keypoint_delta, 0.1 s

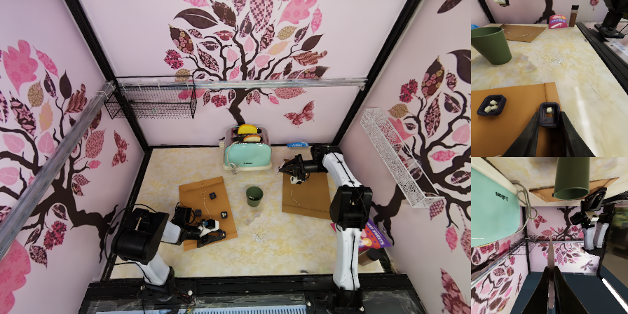R 203 697 528, -98 19 3, -3 0 -100, 9. L -75 882 308, 90 42 8, 9 0 -100, 30. Camera 907, 0 76 65, 100 0 0

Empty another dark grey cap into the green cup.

R500500500500500491500500509 L500486502501499518503494497
